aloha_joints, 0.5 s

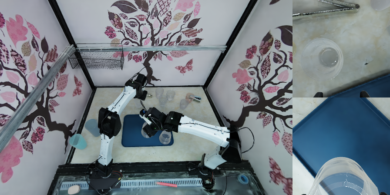R joints 62 91 81 -49 7 12, 207 40 193, 34 40 -85, 74 -67 -2, 69. L joints -28 122 120 -61 -3 -4, 464 86 185, 44 -14 -89, -36 -93 -3, 37. Camera -132 69 878, 64 -2 -76, -3 -100 1
[-0.487, 2.121, 2.088, -1.060, -0.061, -0.072, 0.41, 1.084, 1.593, 1.413, -0.847, 0.116, 0.212, 0.76]

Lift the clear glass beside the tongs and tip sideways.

[-0.490, 2.139, 2.078, -1.065, -0.074, -0.068, 0.42, 1.082, 1.594, 1.413, -0.872, 0.117, 0.217, 0.31]
